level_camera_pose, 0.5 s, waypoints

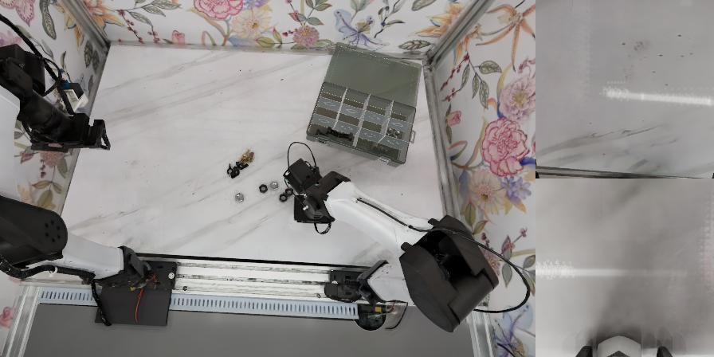R 121 776 144, 1 100 -1, 100 -1 -4, 38. L -424 594 272, 0 100 -1, 100 0 5, 95. Camera 792, 0 95 31, 100 0 0
R530694286501600499600499496038 L394649318500600499600500505095

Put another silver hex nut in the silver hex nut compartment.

R530693286501600499600499496000
